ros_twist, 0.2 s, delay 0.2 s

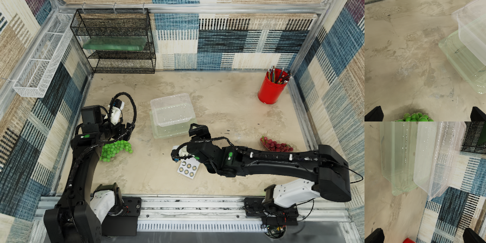R 224 -11 193, 84 28 -47, 42 22 88, 80. L 286 281 179, 71 -26 -66, -35 -94 0, 89. Camera -186 28 925, 54 2 -84, 1 -100 -1

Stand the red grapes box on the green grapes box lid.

finished: true
